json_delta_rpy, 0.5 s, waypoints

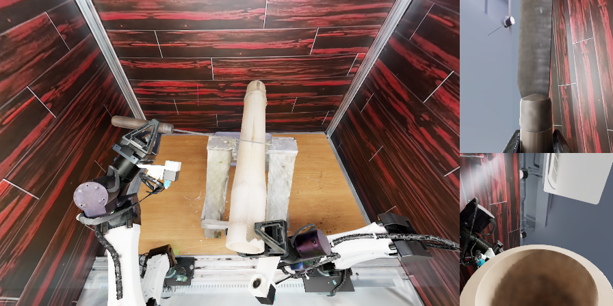R 4 32 465, 7 68 73, -8 -72 69, 76. L 218 235 568, 66 -58 47, 60 4 -80, 25. Camera -118 58 878, 63 0 -78, -1 -100 -1

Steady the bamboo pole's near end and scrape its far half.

{"right": {"position": {"x": -0.1, "y": 2.7, "z": -1.7}, "rotation": {"roll": -0.8, "pitch": 0.0, "yaw": 0.7}, "grip": 0.39}, "left": {"position": {"x": -0.1, "y": 0.0, "z": 0.1}, "grip": 0.00}}
